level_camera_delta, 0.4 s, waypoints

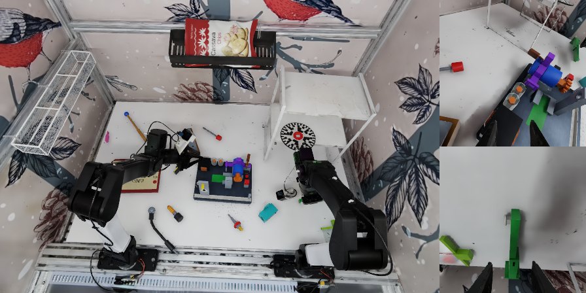R 343 863 330, 35 94 3, -10 0 99, 39. L -84 823 483, 87 42 27, 41 -31 -85, 32. Camera 932, 0 84 54, 100 0 0

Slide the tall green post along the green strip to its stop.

R517546504502505500501 L500500500500500500499
